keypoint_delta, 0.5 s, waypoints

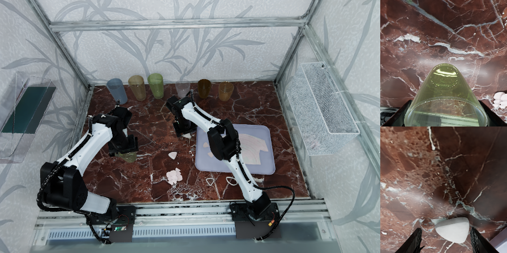R -34 942 514, 1 100 -1, 93 0 37, 58. L -285 841 368, 0 100 -1, 97 0 24, 72. Camera 963, -1 86 51, 100 1 0

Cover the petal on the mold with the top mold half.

R505505503496500497504500501 L500500500480500495520500505
